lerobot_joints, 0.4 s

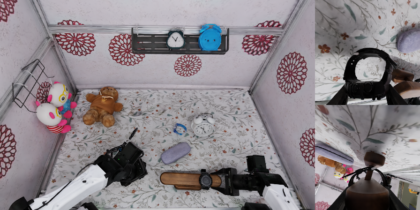R joints -6 47 20 -48 -51 87, 145 -188 78, 24 75 -62, -95 6 -31, 51. L joints -41 64 40 -43 6 -67, 174 129 90, 23 -33 -91, 35 -85 40, 53. Camera -113 64 882, 64 -2 -76, -1 -100 1
{"right_j1.pos": -5.6, "right_j2.pos": 47.1, "right_j3.pos": 20.1, "right_j4.pos": -48.3, "right_j5.pos": -50.8, "right_j6.pos": 87.2, "right_grip.pos": 57, "left_j1.pos": -41.3, "left_j2.pos": 64.1, "left_j3.pos": 40.0, "left_j4.pos": -43.1, "left_j5.pos": 6.0, "left_j6.pos": -66.8, "left_grip.pos": 59}

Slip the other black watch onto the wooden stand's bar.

{"right_j1.pos": -5.6, "right_j2.pos": 47.1, "right_j3.pos": 20.1, "right_j4.pos": -48.3, "right_j5.pos": -50.8, "right_j6.pos": 87.2, "right_grip.pos": 51, "left_j1.pos": -39.8, "left_j2.pos": 69.2, "left_j3.pos": 44.4, "left_j4.pos": -44.6, "left_j5.pos": 19.8, "left_j6.pos": -85.6, "left_grip.pos": 55}
